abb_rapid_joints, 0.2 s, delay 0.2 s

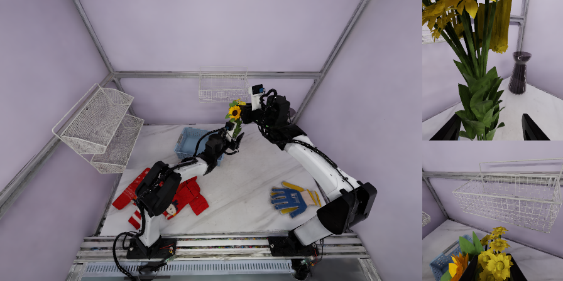R joints 20 95 93 -10 -8 4, 482 -89 377, 86 48 -20, 46 -88 -10, 28. L joints -40 115 75 41 1 2, 458 -81 242, 75 -66 2, -66 -75 -1, 65. Camera -55 57 795, 63 -1 -77, -2 -100 1
T_ROB_R: MoveAbsJ [20.5,94.9,93.2,-9.9,-7.8,4.4], vmax, fine, tool0;
T_ROB_R: g_MoveTo 28.1;
T_ROB_L: MoveAbsJ [-39.9,114.9,75.1,41.0,1.4,1.6], vmax, fine, tool0;
T_ROB_L: g_MoveTo 65.2;

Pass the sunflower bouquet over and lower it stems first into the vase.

T_ROB_R: MoveAbsJ [16.1,93.0,95.3,-13.0,-8.6,3.4], vmax, fine, tool0;
T_ROB_R: g_MoveTo 17.3;
T_ROB_L: MoveAbsJ [-39.2,99.7,54.0,46.1,1.3,1.0], vmax, fine, tool0;
T_ROB_L: g_MoveTo 82.1;
